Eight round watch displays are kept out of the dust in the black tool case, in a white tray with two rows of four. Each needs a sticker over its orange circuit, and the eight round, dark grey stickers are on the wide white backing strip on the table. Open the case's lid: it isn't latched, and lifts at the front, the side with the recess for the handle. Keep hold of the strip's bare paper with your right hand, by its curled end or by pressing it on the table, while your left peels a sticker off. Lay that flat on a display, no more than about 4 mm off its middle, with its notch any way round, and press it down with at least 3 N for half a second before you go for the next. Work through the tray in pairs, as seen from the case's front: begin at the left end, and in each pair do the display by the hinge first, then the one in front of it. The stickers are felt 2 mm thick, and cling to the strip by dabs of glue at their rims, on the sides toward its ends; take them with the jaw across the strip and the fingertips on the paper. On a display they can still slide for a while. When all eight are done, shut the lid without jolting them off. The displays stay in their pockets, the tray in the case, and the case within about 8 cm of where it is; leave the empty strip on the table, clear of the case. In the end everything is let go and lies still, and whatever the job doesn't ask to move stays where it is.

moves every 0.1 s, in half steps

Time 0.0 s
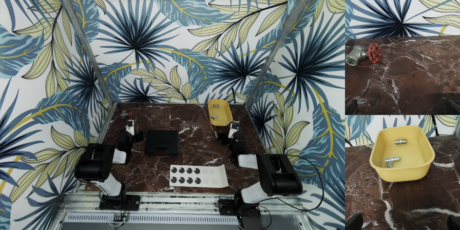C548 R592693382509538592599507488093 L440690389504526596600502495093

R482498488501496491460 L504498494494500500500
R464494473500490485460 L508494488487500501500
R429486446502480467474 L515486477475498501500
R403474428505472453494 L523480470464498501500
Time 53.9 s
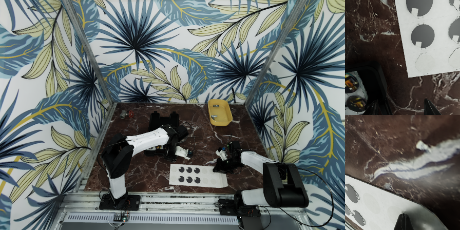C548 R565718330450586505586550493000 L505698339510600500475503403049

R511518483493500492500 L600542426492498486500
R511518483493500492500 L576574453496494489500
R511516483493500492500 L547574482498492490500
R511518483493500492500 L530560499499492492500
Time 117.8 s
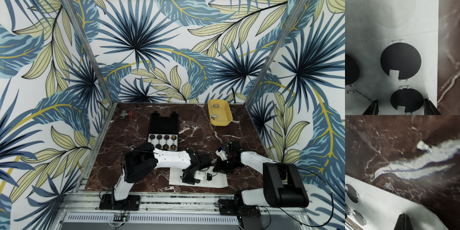C548 R565718330450586505586550494000 L526714317506600502479504402049

R511516483493500492500 L505514490494502502500
R511518483493500492500 L502514489494502502500
R511518483493500492500 L502512489494502502500
R511518483493500492500 L505506490
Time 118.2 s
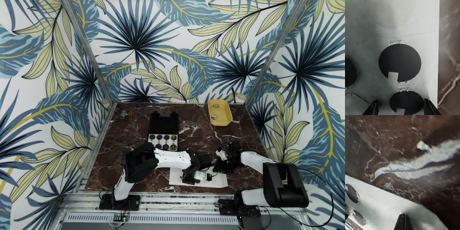C548 R565718330450586505586550494000 L526715317506600502479503402049

R511516483493500492500 L505506490
R511516483493500492500 L503506490
R511518483493500492500 L503506490
R511518483493500492500 L503506492
R511518483493500492500 L503506492
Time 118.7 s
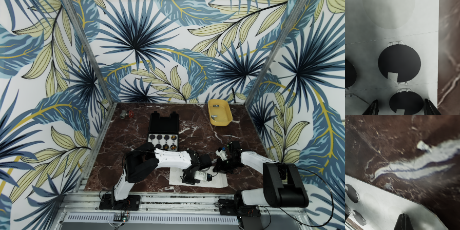C548 R565718330450586505586550494000 L526715317505600502479503402049

R511518483493500492500 L503506490
R511518483493500492500 L501506491
R511516483493500492500 L501506491
R511518483493500492500 L501506491
R511518483493500492500 L499506492
R511518483493500492500 L501506491497502499495
R511518483493500492500 L499506492496502500495
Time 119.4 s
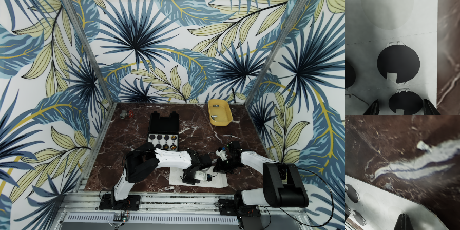C548 R565718330450586505586550494000 L526715316505600501478502402048

R511518483493500492500 L499506492498502501492
R511518483493500492500 L498506494498500501492
R511518483493500492500 L498506494498500501492
R511518483493500492500 L497506497498500501492
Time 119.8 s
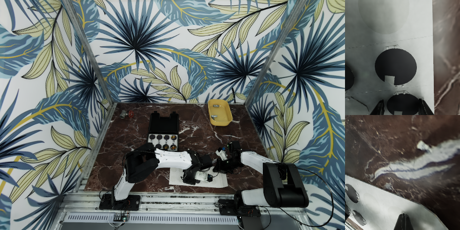C548 R565718330450586505586550494000 L527715316505600501478502403036

R511518483493500492500 L497506497498500501492
R511518483493500492500 L496506500498500501492
R511516483493500492500 L496506500498498501492
R511516483493500492500 L496506500498498501495
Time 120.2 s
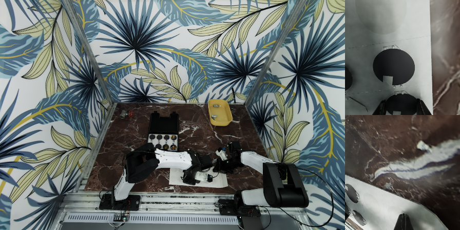C548 R565718330450586505586550494000 L527715315505600501477502403033

R511518483493500492500 L496506500498498501495
R511518483493500492500 L496504500491500504506
R511518483493500492500 L496502500483500505500
R511516483493500492500 L496500500472500506500
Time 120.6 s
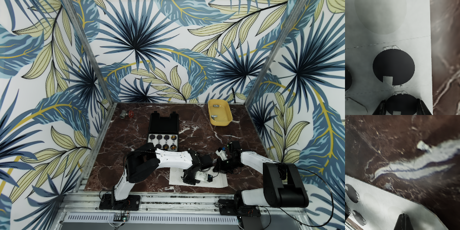C548 R565718330450586505586550494000 L527715316504600498478499403033

R511518483493500492500 L497498497462500508500
R511518483493500492500 L497498497461500509500
R511518483493500492500 L496498495462502508500
R511516483493500492500 L494478496474498506500
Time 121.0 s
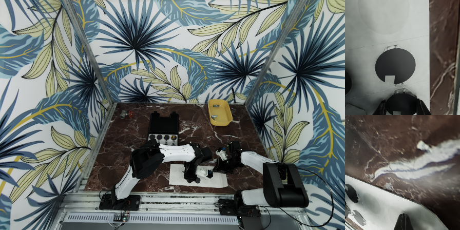C548 R565718330450586505586550494000 L527714316501598481480481404033

R511518483493500492500 L493456498487494505500
R511518483493500492500 L493410503500480504500
R511516483493500492500 L490362506504468505500
R511516483493500492500 L463360549511434506500
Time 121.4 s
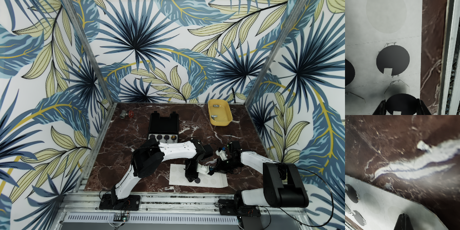C548 R565718330450586505586550494000 L528708316500597474489474404033

R511516483493500492500 L435370588518406508500
R511518483493500492500 L404408623522382513500
R511518483493500492500 L387448645524370518500
R511518483493500492500 L383476647526368522500
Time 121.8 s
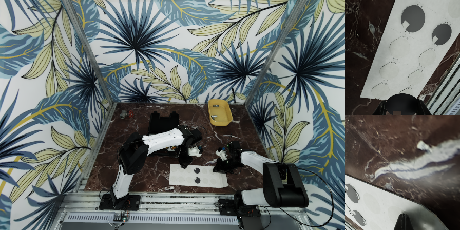C548 R565718330450586505586550494000 L515698332506598480543479412033

R511518483493500492500 L392482647530368521500
R511516483493500492500 L401476653533368517500
R511518483493500492500 L400470657537368518500
R511518483493500492500 L404480649536376516500
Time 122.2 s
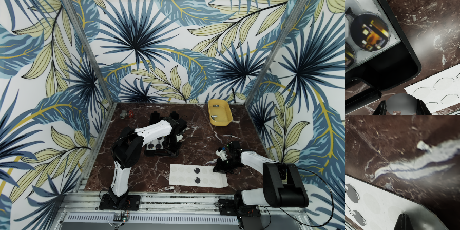C548 R565718330450586505586550494000 L500701353505599490589491455033

R511516483493500492500 L407494640535384518500
R511516483493500492500 L435512598529418514500
R511518483493500492500 L458530562522450513500
R511518483493500492500 L475518535517474511500
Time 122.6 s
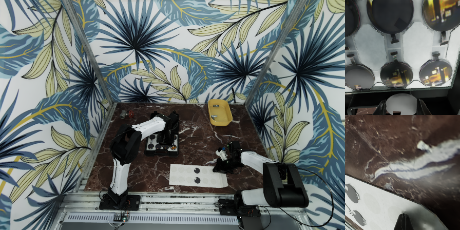C548 R565718330450586505586550494000 L492707365502600498600498492033

R511518483493500492500 L482500526516486507500
R511518483493500492500 L485482527517490506500
R511516483493500492500 L483476524516494507500
R511518483493500492500 L481474523514494508500
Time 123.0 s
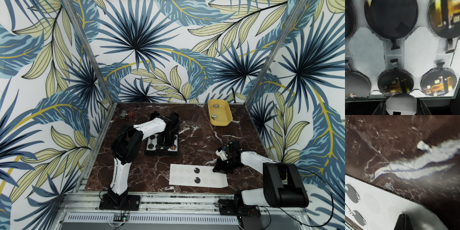C548 R565718330450586505586550494000 L492709366502600499600498494033

R511518483493500492500 L480474521514494509500
R511518483493500492500 L482474520514496508500
R511516483493500492500 L487474516510496505500
R511518483493500492500 L492476512509498501500
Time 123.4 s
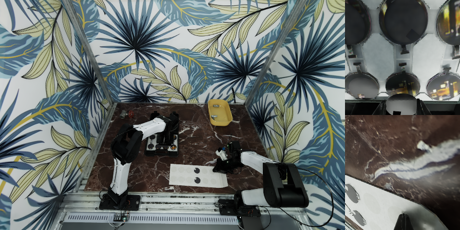C548 R565718330450586505586550494000 L490708368498600503600502496033

R511518483493500492500 L497478508
R511518483493500492500 L500486504
R511518483493500492500 L500496500
R511516483493500492500
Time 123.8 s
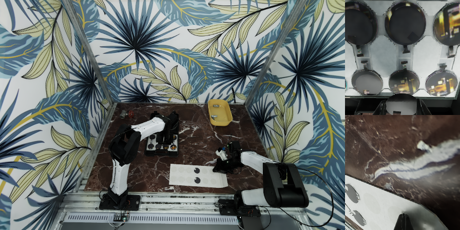C548 R565718330450586505586550494000 L490705368499600506600502496033

R511518483493500492500
R511518483493500492500 L503512503
R511516483493500492500 L504520505
R511518483493500492500 L507526506
R511518483493500492500 L507530506
R511518483493500492500 L506536504
R511516483493500492500 L503542501
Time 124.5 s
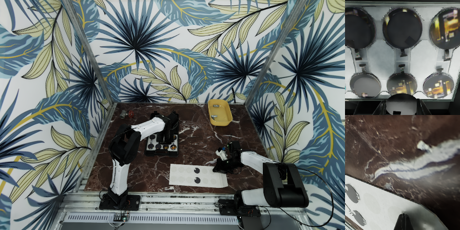C548 R565718330450586505586550494000 L491705369500600507600500496033

R511518483493500492500 L501548497
R511518483493500492500 L498548494493500505500
R511518483493500492500 L497548493493500505500
R511518483493500492500 L497544493493500505500
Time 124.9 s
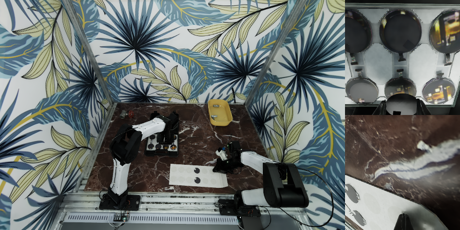C548 R565718330450586505586550494000 L491707370500600507600500496033

R511516483493500492500 L497540493495500504500
R511518483493500492500 L497538493495500504500
R511518483493500492500 L494538491493500505500
R511516483493500492500 L496536491493500505500
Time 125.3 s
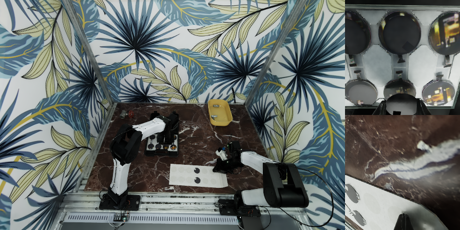C548 R565718330450586505586550494000 L491708370500600508600500497033

R511518483493500492500 L496536491493500505500
R511516483493500492500 L494532491495500504500
R511516483493500492500 L498518494
R511518483493500492500 L502504499
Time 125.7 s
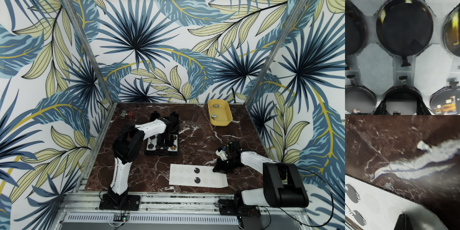C548 R565718330450586505586550494000 L490712369498600505600502497033

R511518483493500492500 L503498503
R511518483493500492500
R511518483493500492500
R511518483493500492500
R511518483493500492500
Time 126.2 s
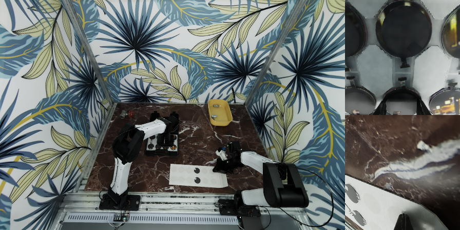C548 R565718330450586505586550494000 L490712369498600505600502497033

R511518483493500492500 L500498500500500500517
R511518483493500492500 L500498500500500500517
R511518483493500492500 L500498500500500500511
R511516483493500492500
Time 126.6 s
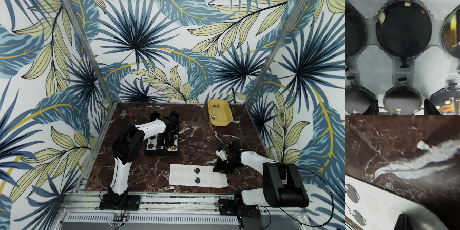C548 R565718330450586505586551494000 L490712369498600505600502497049

R511518483493500492500
R511518483493500492500
R511516483493500492500 L500488500
R511516483493500492500 L502476499
R511518483493500492500 L500472500500500504500
R511518483493500492500 L499468503500500506500
R511518483493500492500 L484474502500500511500
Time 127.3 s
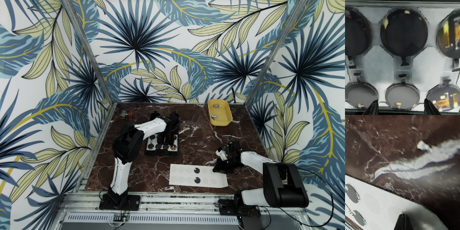C548 R565718330450586505586551494000 L490709370497600506600503497049

R511518483493500492500 L467482498499502513500
R511518483493500492500 L460496496498502516500
R511518483493500492500 L460502496498502516500
R511518483493500492500 L470506499498502511500
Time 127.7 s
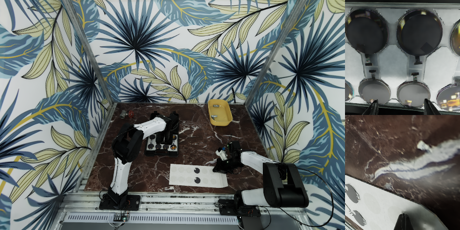C548 R565718330450586505586551494000 L487708370491599506600509498049

R511518483493500492500 L477514496498502507500
R511516483493500492500 L483518494498504505500
R511518483493500492500 L486520492498504505500
R511518483493500492500 L490520497
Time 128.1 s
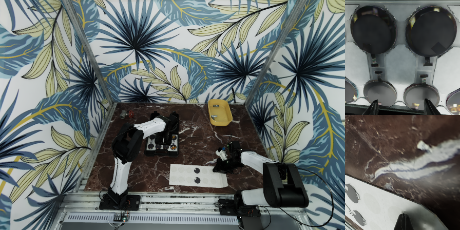C548 R565718330450586505586551494000 L485710370489599506599511498049

R511516483493500492500 L492522497
R511518483493500492500 L493530492
R511518483493500492500 L493536488
R511518483493500492500 L494528491
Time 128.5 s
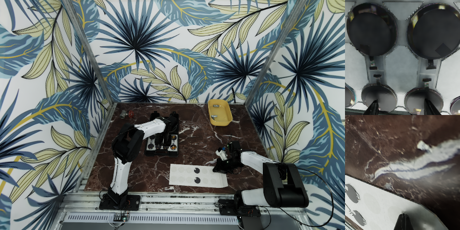C548 R565718330450586505586551494000 L485712370489599506599512498049

R511518483493500492500 L494526491
R511518483493500492500 L492524490
R511518483493500492500 L492524490
R511518483493500492500 L492524490
R511518483493500492500 L491524488
R511518483493500492500 L491524488
R511518483493500492500 L492524490
R511518483493500492500 L492524490
R511518483493500492500 L492524490
R511518483493500492500 L491524488
R511518483493500492500 L492524490
R511518483493500492500 L491524488
R511518483493500492500 L491524488
R511518483493500492500 L492524490
R511518483493500492500 L492524490
R511518483493500492500 L492524490
R511518483493500492500 L493508494
R511516483493500492500 L493492498495502504500
R511518483493500492500 L496468500496510501500
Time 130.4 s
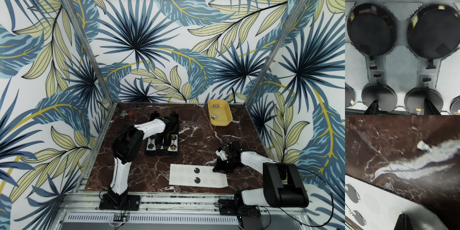C548 R565718330450586505586551494000 L485711370489599506599511497049

R511518483493500492500 L496446501496516501500
R511516483493500492500 L512414482496544500500
R511518483493500492500 L528388463495568498500
R511518483493500492500 L563406424495598493500
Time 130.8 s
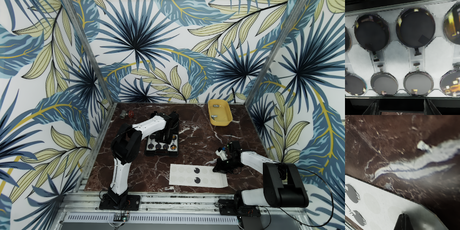C548 R565718330450586505586551494000 L488702369489599507597512479049

R511518483493500492500 L596432389494620491500
R511518483493500492500 L615468365490632491500
R511518483493500492500 L615492360489636494500
R511518483493500492500 L611500366488636492500
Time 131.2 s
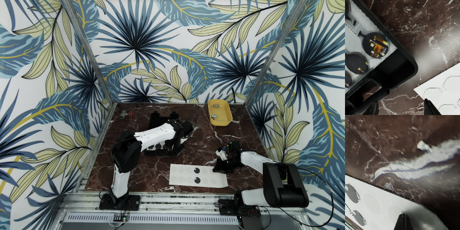C548 R565718330450586505586551494000 L507697349497600508565508424049

R511518483493500492500 L614496374491636488500
R511518483493500492500 L619496376490636487500
R511518483493500492500 L626496378490638487500
R511518483493500492500 L626512384490630487500
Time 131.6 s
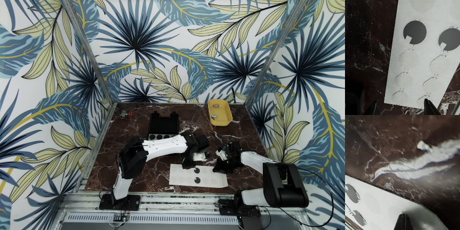C548 R565718330450586505586551494000 L525697329506600504503504400049

R511516483493500492500 L614526385491622488500
R511518483493500492500 L578556409491586493500
R511518483493500492500 L555578433493554492500
R511518483493500492500 L534570465493526492500
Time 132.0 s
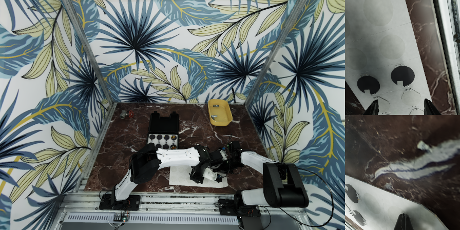C548 R565718330450586505586551494000 L537705315507600499462502408049

R511518483493500492500 L521558481495514493500
R511516483493500492500 L517540489495508493500
R511518483493500492500 L513532490495506493500
R511518483493500492500 L509530490495506493500
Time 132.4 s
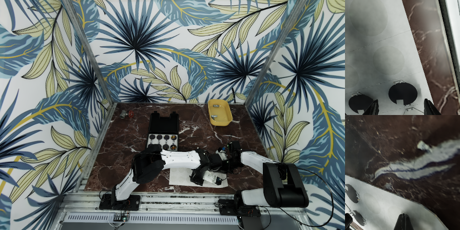C548 R565718330450586505586551494000 L538711315509600499460503408049

R511518483493500492500 L505528490494506496500
R511516483493500492500 L505526490495506498500
R511518483493500492500 L506522489495504498500
R511518483493500492500 L504520488493504498500
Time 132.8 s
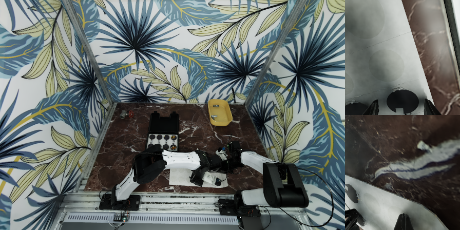C548 R565718330450586505586551494000 L538714314509600499459503409049

R511518483493500492500 L502516489493504498500
R511516483493500492500 L499512487493504498500
R511516483493500492500 L499510487493504498500
R511518483493500492500 L497510488494504500500
